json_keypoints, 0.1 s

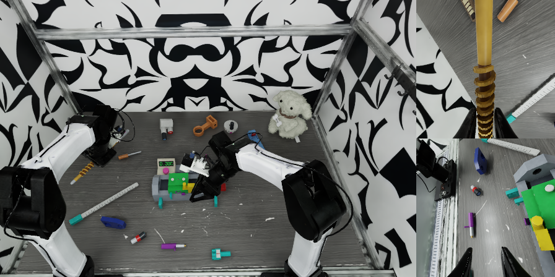R 239 -6 137, -28 70 -65, 86 -11 -49, 33. L 376 339 148, 21 41 -89, -46 -76 -46, 18. Camera -130 -47 861, 64 -1 -77, -1 -100 0
{"right": {"points": [272.9, -90.7, 214.9, 216.2, -3.2, 149.8, 262.0, -9.1, 123.6]}, "left": {"points": [350.5, 289.3, 254.7, 367.1, 323.9, 139.4, 384.7, 353.1, 157.1]}}

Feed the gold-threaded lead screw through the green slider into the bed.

{"right": {"points": [272.4, -91.6, 216.2, 215.4, -3.0, 152.9, 260.9, -8.4, 126.5]}, "left": {"points": [304.1, 264.1, 273.5, 328.6, 305.8, 162.9, 342.3, 323.1, 175.4]}}
